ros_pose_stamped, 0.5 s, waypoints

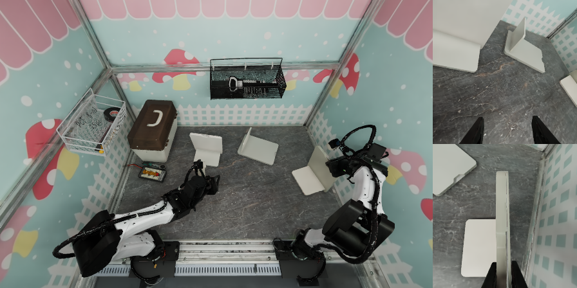R 315 -472 195, 64 2 -76, 26 -95 19, 12. L 272 59 145, 76 -47 -44, -25 -85 47, 49. Camera -125 45 883, 63 0 -78, 0 -100 0
right_pose: {position: {x: 0.3149, y: -0.4716, z: 0.1953}, orientation: {x: 0.926, y: 0.154, z: 0.341, w: 0.043}}
right_gripper: {position: 0.0121}
left_pose: {position: {x: 0.2722, y: 0.0594, z: 0.1452}, orientation: {x: 0.849, y: 0.002, z: 0.449, w: 0.278}}
left_gripper: {position: 0.0491}

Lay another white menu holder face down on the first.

right_pose: {position: {x: 0.3136, y: -0.4707, z: 0.2285}, orientation: {x: 0.925, y: 0.154, z: 0.343, w: 0.042}}
right_gripper: {position: 0.0000}
left_pose: {position: {x: 0.2719, y: 0.0593, z: 0.1453}, orientation: {x: 0.849, y: 0.001, z: 0.449, w: 0.278}}
left_gripper: {position: 0.0502}
